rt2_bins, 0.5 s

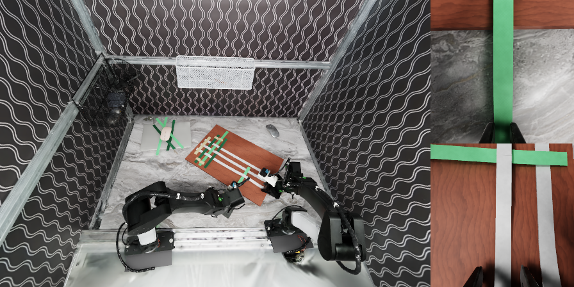R 189 -251 29, 36 44 -82, 76 -65 -2, 33. L 123 -33 29, 31 -26 -92, -66 -75 0, 14. Camera -142 83 885, 59 -11 -80, -12 -99 4

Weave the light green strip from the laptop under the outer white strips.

0 128 127 139 128 129 128 161 128 128 128 128 128 128 236
